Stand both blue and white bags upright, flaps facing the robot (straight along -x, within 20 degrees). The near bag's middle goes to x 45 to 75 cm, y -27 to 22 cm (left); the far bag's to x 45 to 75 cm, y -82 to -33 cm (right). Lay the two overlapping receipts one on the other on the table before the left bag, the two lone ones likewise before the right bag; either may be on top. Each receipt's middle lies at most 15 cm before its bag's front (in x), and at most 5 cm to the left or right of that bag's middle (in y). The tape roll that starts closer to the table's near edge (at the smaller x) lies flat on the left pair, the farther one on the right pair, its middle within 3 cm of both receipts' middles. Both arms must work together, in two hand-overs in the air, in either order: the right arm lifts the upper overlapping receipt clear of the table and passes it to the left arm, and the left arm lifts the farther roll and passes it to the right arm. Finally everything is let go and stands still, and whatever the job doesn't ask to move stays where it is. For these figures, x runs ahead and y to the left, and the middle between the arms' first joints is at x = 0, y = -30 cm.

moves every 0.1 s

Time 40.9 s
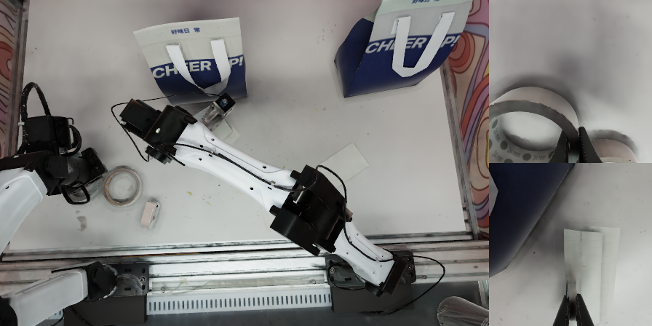C580 R474681300511593534569518429008 L408692278493599512584499554012

R496539511501501498492 L500507493
R500531506500501496492 L500507493
R502523504500501496492 L500507493
R503509503501501498514 L500506493
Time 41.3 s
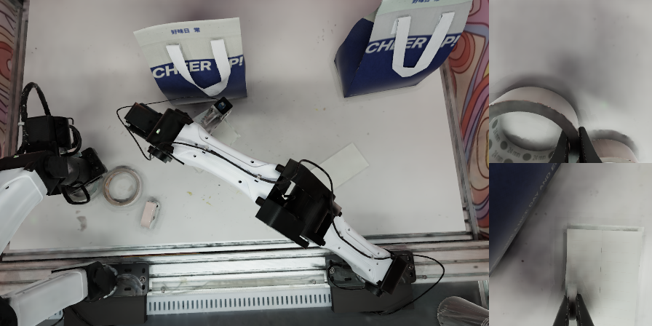C580 R473690301513594533569516429008 L408692278493599512584499554012

R502498503502501499514 L500505493
R502481504504501501512 L500497493
R503466503505501502500 L500489493
R512452500509501502500 L501477494498503500490
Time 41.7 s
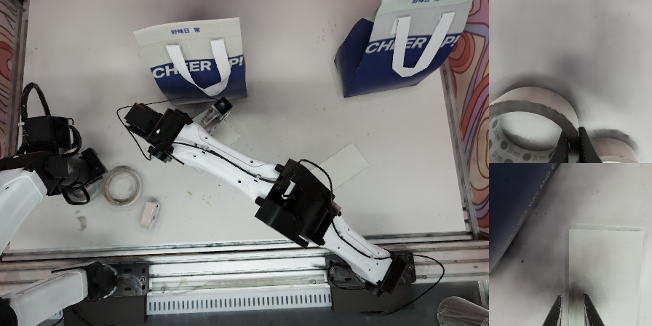C580 R473690302513593533569516429021 L408692277493599511584500554012

R521439496514502502500 L501465496499505500490
R545443488520504499510 L508456501501513500490
R560455484524506497510 L516455501501521500490
R573472479525507494506 L530465496499528500490
